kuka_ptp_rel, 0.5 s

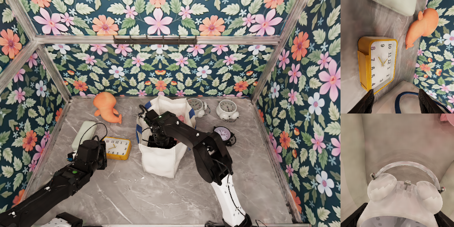R joints 40 127 106 -65 -2 48, 339 -17 60, 2 7 -100, -13 -99 -7, 81. L joints -21 61 29 -6 -16 -104, 311 236 129, 80 0 -60, 60 0 80, 60. Camera -124 -57 900, 64 0 -77, 0 -100 0

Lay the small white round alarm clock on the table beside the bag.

R: PTP_REL {A1 -2.16, A2 0.89, A3 21.20, A4 -13.52, A5 -0.08, A6 -2.25}
R: GRIP(41.2)
L: GRIP(61.2)
